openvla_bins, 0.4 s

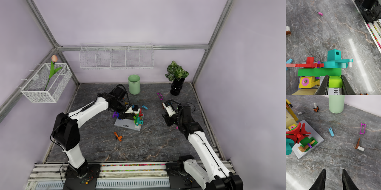R 145 127 796, -43 -12 89, 84 -42 35, 30. L -62 150 804, 68 58 46, -24 76 -60, 18. Camera 878, 0 -63 -77

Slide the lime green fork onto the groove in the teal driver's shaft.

128 128 128 128 128 128 85 129 131 131 128 128 128 0
